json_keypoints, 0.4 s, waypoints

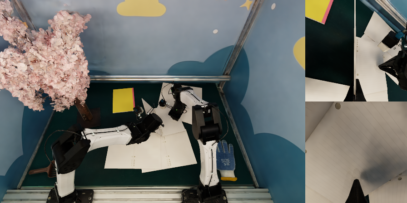R 432 -201 35, 5 11 -99, 85 -53 -2, 0. L 354 -54 113, 76 -16 -63, 22 -85 48, 2. Camera -130 -63 885, 63 -1 -78, 0 -100 1
{"right": {"points": [426.6, -214.5, 154.3, 423.6, -195.6, 35.4, 440.6, -206.1, 34.9]}, "left": {"points": [262.9, -34.2, 188.6, 356.6, -63.2, 118.5, 351.9, -44.6, 107.9]}}

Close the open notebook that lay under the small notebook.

{"right": {"points": [424.3, -214.9, 165.8, 424.3, -195.4, 46.9, 441.2, -206.1, 46.9]}, "left": {"points": [262.1, -30.2, 194.5, 356.5, -58.4, 125.3, 352.2, -41.6, 115.4]}}
